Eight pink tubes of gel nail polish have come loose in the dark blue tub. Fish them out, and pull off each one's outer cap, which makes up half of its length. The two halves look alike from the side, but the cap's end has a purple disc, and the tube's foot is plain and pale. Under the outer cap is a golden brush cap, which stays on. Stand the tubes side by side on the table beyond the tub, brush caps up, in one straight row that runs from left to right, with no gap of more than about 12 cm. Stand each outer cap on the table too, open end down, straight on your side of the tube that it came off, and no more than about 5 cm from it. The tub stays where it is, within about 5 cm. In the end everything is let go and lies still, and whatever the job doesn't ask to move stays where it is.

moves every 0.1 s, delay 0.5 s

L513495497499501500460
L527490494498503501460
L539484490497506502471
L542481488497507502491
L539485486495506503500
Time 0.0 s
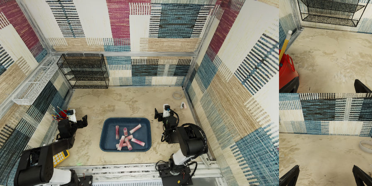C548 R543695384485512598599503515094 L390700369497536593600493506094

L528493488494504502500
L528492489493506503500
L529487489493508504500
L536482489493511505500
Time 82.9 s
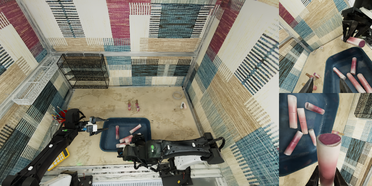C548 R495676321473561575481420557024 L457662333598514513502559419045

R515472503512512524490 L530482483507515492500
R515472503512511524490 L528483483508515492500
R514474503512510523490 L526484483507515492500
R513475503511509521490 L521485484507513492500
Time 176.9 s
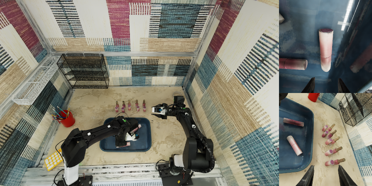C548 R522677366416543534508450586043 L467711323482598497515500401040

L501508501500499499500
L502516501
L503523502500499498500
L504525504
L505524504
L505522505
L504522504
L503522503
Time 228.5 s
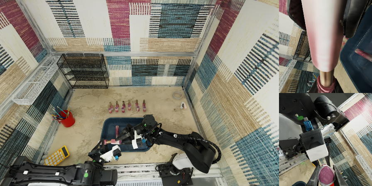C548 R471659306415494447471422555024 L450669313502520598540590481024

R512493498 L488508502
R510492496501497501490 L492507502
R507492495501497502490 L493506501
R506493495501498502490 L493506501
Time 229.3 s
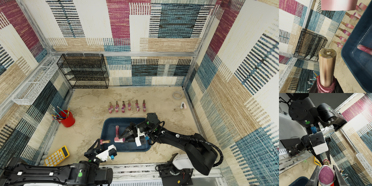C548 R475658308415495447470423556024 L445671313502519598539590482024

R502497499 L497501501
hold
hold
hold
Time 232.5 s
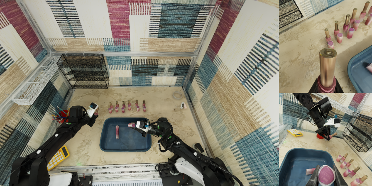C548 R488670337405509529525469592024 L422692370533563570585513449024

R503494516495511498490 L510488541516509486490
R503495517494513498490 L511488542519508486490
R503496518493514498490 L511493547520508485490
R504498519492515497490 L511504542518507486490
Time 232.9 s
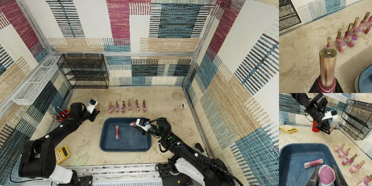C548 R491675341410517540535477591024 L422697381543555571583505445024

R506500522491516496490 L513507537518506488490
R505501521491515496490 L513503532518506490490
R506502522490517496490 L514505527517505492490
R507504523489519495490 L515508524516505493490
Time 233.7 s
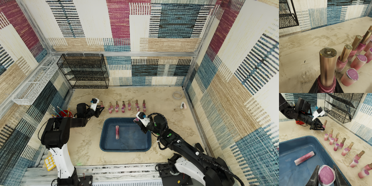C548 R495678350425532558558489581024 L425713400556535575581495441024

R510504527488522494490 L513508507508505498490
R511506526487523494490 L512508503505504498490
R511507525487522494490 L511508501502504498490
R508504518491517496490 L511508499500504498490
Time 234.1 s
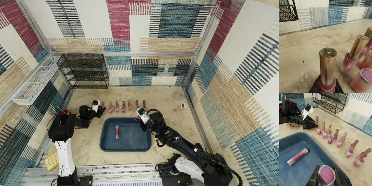C548 R497681356437543565570494571024 L426720403557529577581496442024

R507503515492515496490 L511508499499504499537
R506502513493513496490 L511508499499504499537
R504501514494512497490 L511508499499504499530
R503500512496509497490 L509504499500504499500
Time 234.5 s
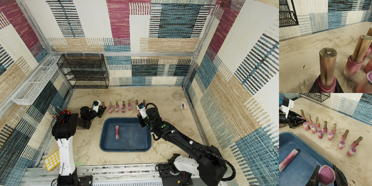C548 R500683364455556570583499555024 L426720405558522579581500441024

R502499508498506498490 L504497501501503499500
R500496506500504499490 L499495502
R498494506 L495494503
R497493506 L492493504
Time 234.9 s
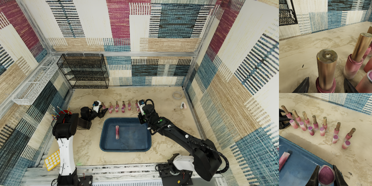C548 R503685367466563570590500543024 L427722405559523578580499440060

R497492506 L492494503
R497493505 L493494502
R498496503 L493494502
L492494503
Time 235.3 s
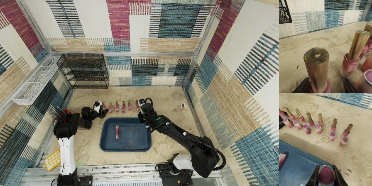C548 R504687368471566569592500539024 L429722405561522576578498437060

L492494503
L492493503
L493493502
L497494502
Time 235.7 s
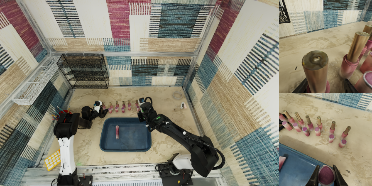C548 R503685370472565570593500538024 L429722405562523575577497437060

L499494501
L500494501
L500495501
L500494501
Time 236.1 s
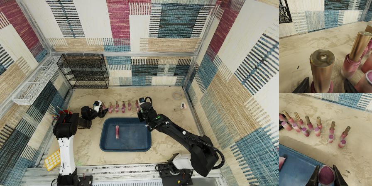C548 R503685370472565570593499538024 L427722405561523576578497437060

L500495501
L500495501
L500495501
L500495501
L500495501
L500497500
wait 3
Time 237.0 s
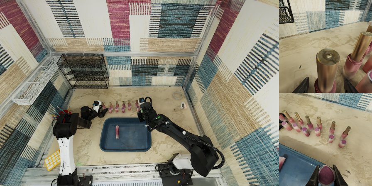C548 R503685369472565570593499538024 L427721405561522576578498438060

hold
R485500503 L497489496
R471500506 L494477493
R460500509499500500490 L492466488
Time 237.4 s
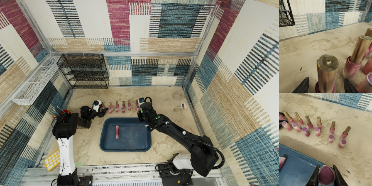C548 R503685370472565570593499538024 L427720406561522576578498437060

R459499511 L492463485
R461499512500503501490 L494469482498501501500
R474500508500504501490 L497486484495501501500
R475502508500504500490 L499490483494501501500
R472502509499505500490 L500489481494501501500
R464501511499504500490 L500483479494501502500
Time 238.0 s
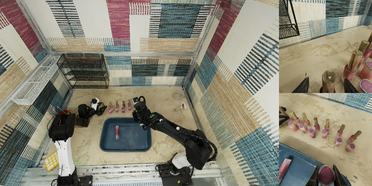C548 R491686371469566568591499542024 L425708404561519577578501438060

R474504507499504500490 L500485483496501502500
R477507505498504499490 L497487479497502504500
R475508507498504498490 L495494474496503506500
R466506509498504498490 L493494468495504507500
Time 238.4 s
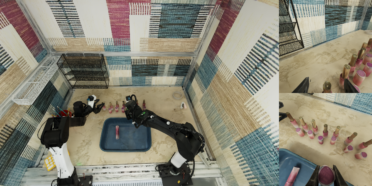C548 R479685374469565569591499542024 L424697401561519577578503437060

R474507506498503498490 L495496474496503506500
R477509505497504497490 L494500471497505508485
R476509506497504497490 L492508467497506510485
R468509509498504497490 L489511461496506512491
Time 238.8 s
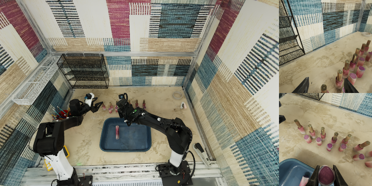C548 R467684377468564569591500542024 L423687396562520576576508436060

R476511505498503497490 L492511468497506509500
R477514504497503496490 L493511467498507510500
R476513505497503496490 L492515464498508511500
R470511508498503497490 L489518459497508513500
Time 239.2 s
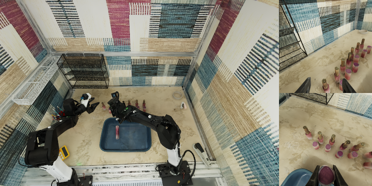C548 R455684380468564570591500542024 L420679388562522575573516434046

R470519508498503496490 L488514457499509514500
R472528509497503495490 L489514456499510514500
R477532510497503494490 L491517458498510512500
R486541512496503494490 L493519460497509511500
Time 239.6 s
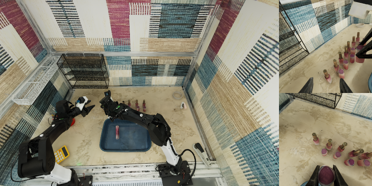C548 R443684383467564570591501542024 L415676379563527573568527432045

R494548512496503494490 L495517462497509510500
R497550513497503495490 L495515463497509509500
R499552515498503496490 L496512467498509508500
R499550518499503498490 L497509471498508506500
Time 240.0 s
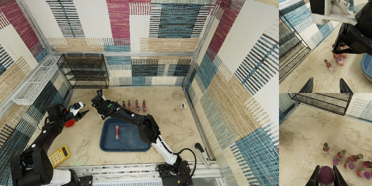C548 R429686387466562570590502543024 L408674368562533572558542430045

R500537515 L501506479498507504500
R502534515 L504505486498505501500
R503535513 L505505492497504499500
R504537510 L504504495497503497500
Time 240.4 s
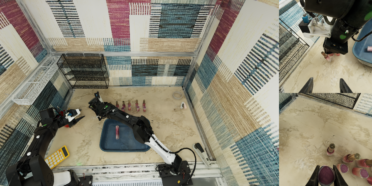C548 R425700389469566568590499543024 L404676358561540569549550428045

R506542506498502498490 L504504497497502496500
R508537505498502497490 L503503498497501496500
R508528504498502497490 L502503499497501496500
R508520505498502498514 L501503499497501497500
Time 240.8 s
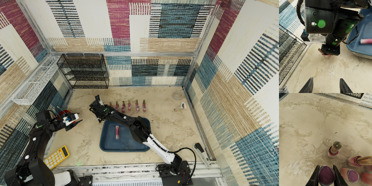C548 R423707392468564570591500542024 L403677354561543567542554427045

R508517505498502498513 L501503500
R509518504498502497511 L500504500
R509518504498501497500 L500503500
R508518504498501497500
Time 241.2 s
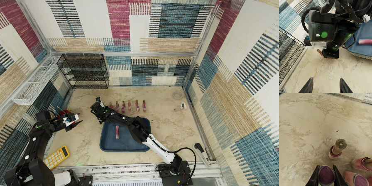C548 R423713392468565569591500542024 L404677353563542565542553426045

R507515502498501497500
R504496497
R503477492
R504460489498500500500
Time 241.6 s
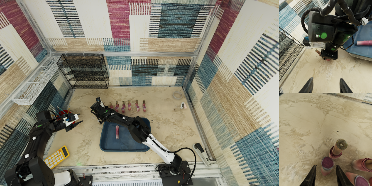C548 R423714393468564570591500541036 L404677353564542564542550425045

R506445487
R505428485499501502500
R501428488501501505500
R498434490502501506500
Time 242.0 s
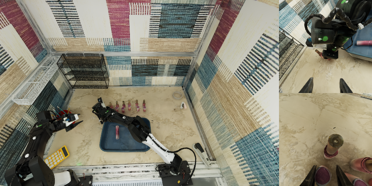C548 R426718394471567569592498540036 L404677353564542564542550425045

R505441481499502504505
R513444473495503502505
R518441465492504501500
R522442460490505501500
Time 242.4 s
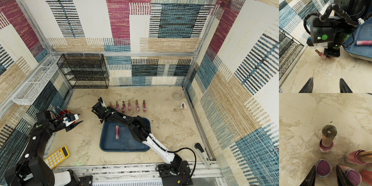C548 R428714392475571566592495540036 L404677353564542564542550425045

R526448456488506502500
R529459454486506501500
R532473453485506499500
R533484452483507497500
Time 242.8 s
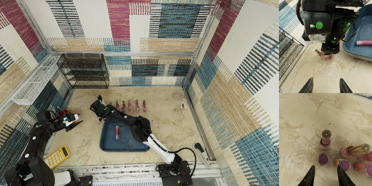C548 R431708387478575563593495537040 L404677353564542564542550425045

R532491453483507497500
R532491452483507497500
R533489452483507498500
R531485454485507499500
